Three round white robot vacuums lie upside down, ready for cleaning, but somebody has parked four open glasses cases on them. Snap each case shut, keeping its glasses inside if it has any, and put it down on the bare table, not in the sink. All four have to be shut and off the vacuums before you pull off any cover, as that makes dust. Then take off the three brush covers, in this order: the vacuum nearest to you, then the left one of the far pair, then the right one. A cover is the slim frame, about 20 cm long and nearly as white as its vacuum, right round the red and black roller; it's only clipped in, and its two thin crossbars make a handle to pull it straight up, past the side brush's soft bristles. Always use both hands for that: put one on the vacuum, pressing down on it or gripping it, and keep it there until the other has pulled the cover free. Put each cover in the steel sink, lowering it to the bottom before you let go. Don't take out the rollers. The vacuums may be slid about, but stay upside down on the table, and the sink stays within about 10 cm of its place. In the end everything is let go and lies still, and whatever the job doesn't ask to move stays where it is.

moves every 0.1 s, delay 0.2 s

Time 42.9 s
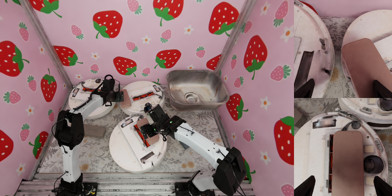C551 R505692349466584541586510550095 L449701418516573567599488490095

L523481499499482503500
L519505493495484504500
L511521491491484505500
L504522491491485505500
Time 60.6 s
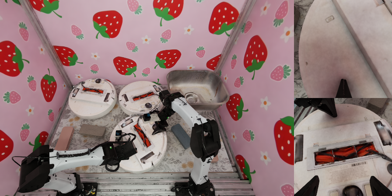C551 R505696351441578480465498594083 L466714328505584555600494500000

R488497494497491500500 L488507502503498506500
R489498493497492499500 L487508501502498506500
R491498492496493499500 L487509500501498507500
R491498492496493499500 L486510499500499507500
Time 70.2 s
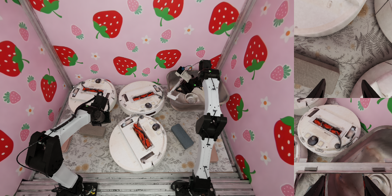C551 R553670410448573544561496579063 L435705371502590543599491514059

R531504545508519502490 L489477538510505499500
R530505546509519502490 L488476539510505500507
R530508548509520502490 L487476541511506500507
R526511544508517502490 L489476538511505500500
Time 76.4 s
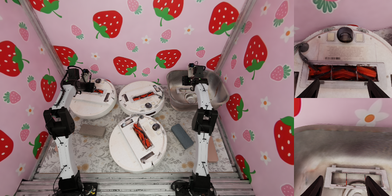C551 R579691450498563578600498505067 L401696436518571568597496478078

R449462477506497502490
R454471479507498502494
R471474489508500502500
R472474491509500502490
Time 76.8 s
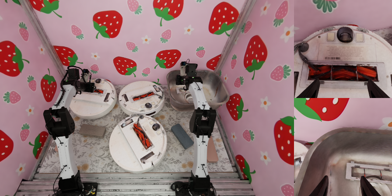C551 R564684444493563577600499510053 L401696436518572567597496478078

R469473490510500502490
R462472485510499502495
R466468488511499502500
R465466488511499502493
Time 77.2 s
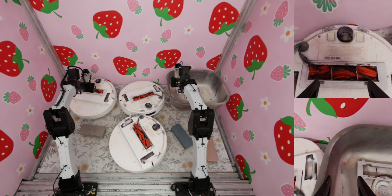C551 R552686440491563577599500512043 L401696436518572567597496478078

R467468488511500502493
R464472485510501502500
R470473487509501502500
R468474487509500503495
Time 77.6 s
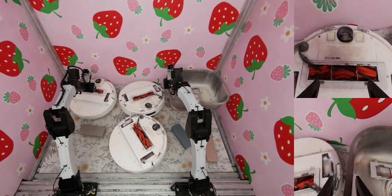C551 R539685437488560579599499515037 L401696436518572567597496478078

R469476487510500503495
R465479485510500503500
R471478487509500503500
R468477487510500503494
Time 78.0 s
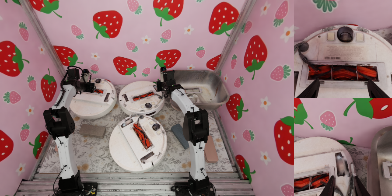C551 R528686434486558580598499518032 L401696436518572567597496478078

R469477487510500504494
R466479485510500504500
R472478487509500504500
R470477487509500504495
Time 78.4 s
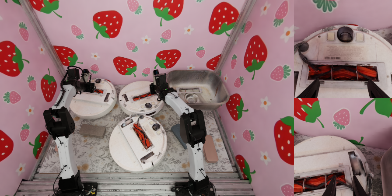C551 R516688431484556581598499520027 L401696436518572567597496478078

R470478487510500504495
R466482486509500504500
R471484486508500504500
R470485487508500504500
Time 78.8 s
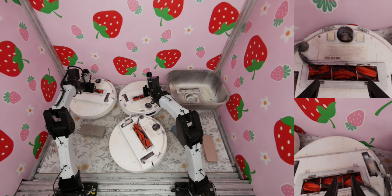C551 R505688427481553583597499523023 L401696436518572567597496478078

R470490488507501504500
R466494487507501503500
R471496489506500503500
R469503489505500502491
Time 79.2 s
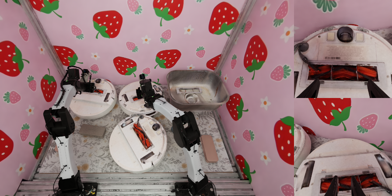C551 R493686424478548585597499526023 L401696436518572567597496478078

R469506490504500502491
R464508489504500502495
R470503491504500503500
R467497491506500504500
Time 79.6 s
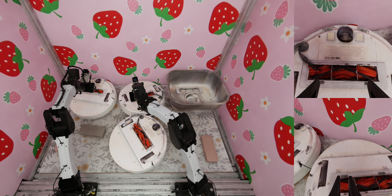C551 R484687420476545586596498528015 L401696436518572567597496478078

R466491492507501505500
R462490492508501505500
R468491493507500505500
R467495491506500504494
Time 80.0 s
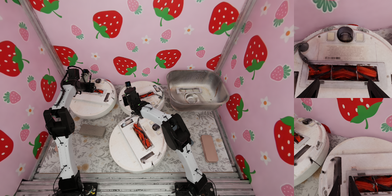C551 R471693416473545585595497531015 L401696436518572567597496478078

R467496491506500504494
R462495491506500504500
R471494492505501504500
R469495490505500504500
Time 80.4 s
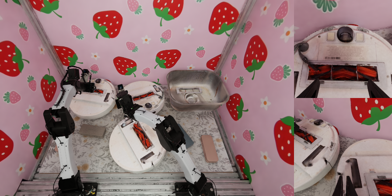C551 R461694413471542586594497533008 L401696436518572567597496478078

R468496490505500504500
R474495494505501504500
R472497492504501504500
R472498490504500503500
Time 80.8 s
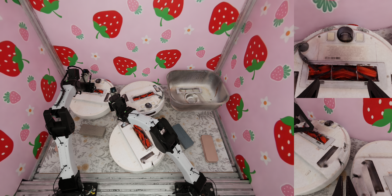C551 R449696410468539587593497536008 L401696436518572567597496478078

R472497491504500503493
R473499490503500503493
R476501491503500502500
R479502492
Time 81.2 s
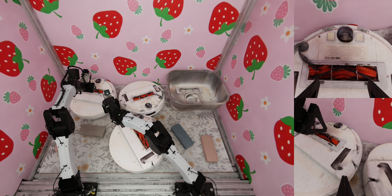C551 R439697407465535587593498538000 L401696436518572567597496478078

R482503492
R484502493501501500500
R486504493
R487507494501501500500
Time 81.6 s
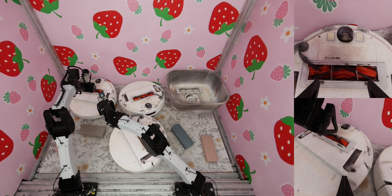C551 R431698405464532587592498539000 L401696436518572567597496478078

R491515496
R493523498
R496526500
R497522502
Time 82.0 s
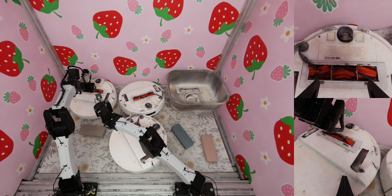C551 R427701404463532587592498539000 L401696436518572567597496478078

R497510502502501503500
R497503502503501504500
R497502503503501504500
R498502503503501504500
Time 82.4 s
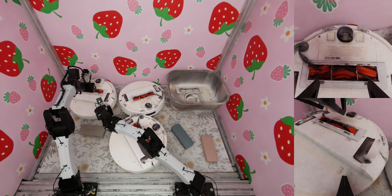C551 R427710404464535587592496539000 L401696436518572567597496478078

R499506502502501503500
R499505502502501503500
R499503501502501503500
R500507501502501502500
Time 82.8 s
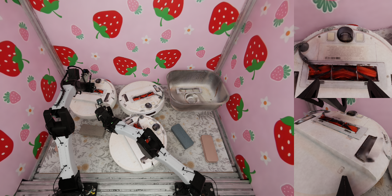C551 R426713405464533587592496539000 L401696436518572567597496478078

R501509501
R501511500
R501511500
R502511500
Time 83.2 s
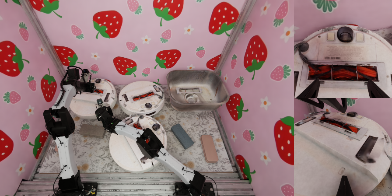C551 R426713405463532587592498539000 L401696436518572567597496478078

R502509500
R502507500
R502506500
R502506500
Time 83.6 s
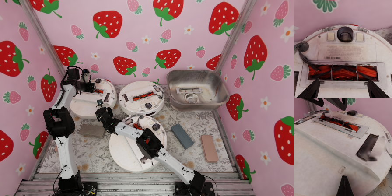C551 R426714405463532588592498539000 L401696436518572567597496478078

R502505500
R502506499
R502505499
R501505499
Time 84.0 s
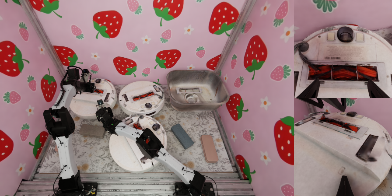C551 R426714405463530588592499539000 L401696436518572567597496478078

R501504499
R501504499
R501504499
R501504499
R501504499
R501504499
R501504499
R501503499
R501503499
R501504499
R501507499 L502510505500500501500
R501510499 L504520511500501502500
R501510499 L504527513
R500510499 L503535514
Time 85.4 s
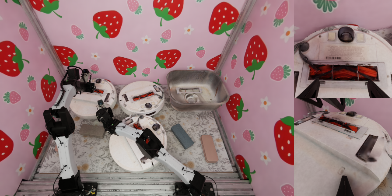C551 R426715405464529588592499538000 L401696436518572568597496478078

R500510499 L503542512
R500510499 L503548508497501501500
R500510499 L501548506497501501500
R500510499 L501544506
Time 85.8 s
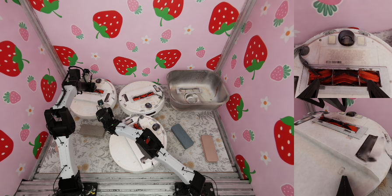C551 R426715405464529589592499538000 L402697438517570569598498478078

R500510499 L501535507
R500509499 L501529507
R500509499 L501525507
R500509499 L501526505
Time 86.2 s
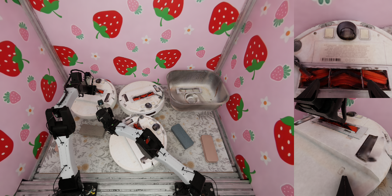C551 R426715405464529589592499538000 L402703438517570569598498478078

R500509499 L501527504497501501500
R500509499 L501525503497500501500
R500508499 L501517501498500500465
R500508499 L501510500498500500465
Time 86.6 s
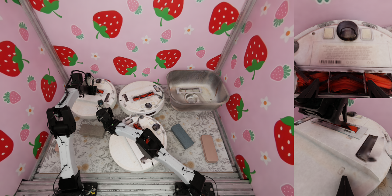C551 R426715405464529589592499538000 L402706440517570569597499478078

R500508499 L497510499498499500479
R500507499 L498510499498499499481
R500507499 L498509499498499499481
R500507499 L498509499498499499481
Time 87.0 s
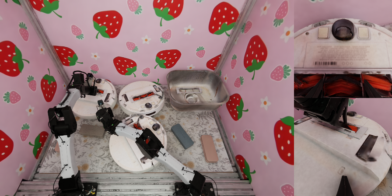C551 R426715405464529589593498538000 L404707440518570569597500476063

R500507499 L498501499
R500506499 L499493499
R500505500 L499485499
R501506500 L498479499
R500505500 L498476498
R500505500 L498472498
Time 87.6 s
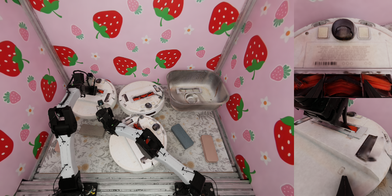C551 R426715405464529589593499538000 L404707440518572567597499476063

R500505500 L499470498
R500505499 L498470499
R500505499 L498474498
R500505500 L499476498
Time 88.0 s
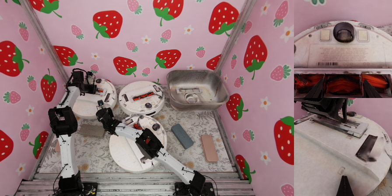C551 R426715405465529589593498537000 L403703440517572567597499476063

R500505500 L499480497
R500505500 L499482497
R500504499 L499485497
R500505499 L499488497
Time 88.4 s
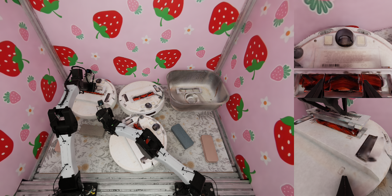C551 R426715405465529589593498537000 L403699441517572568597500476063

R500505500 L499489497
R500505499 L499489498
R500505499 L499489499
R500505500 L499490500
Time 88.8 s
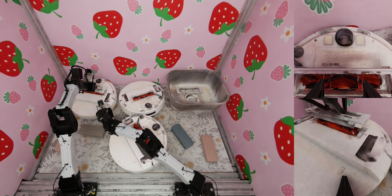C551 R426715405465529589593498537000 L403698440517572567597499476063

R500505500 L499493500
R500505500 L499496499
R500505499 L499497500
R500505499 L499498500
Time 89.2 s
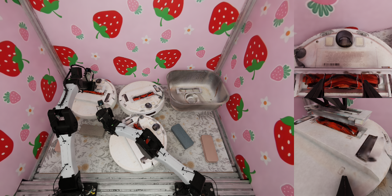C551 R426715405465529589593498537000 L403696440517572567597499476063

R500504500 L499498500
R500504500 L499498500
R500505499 L499498500
R500505499 L500498500
R500505500 L500498500
R500505500 L501498500
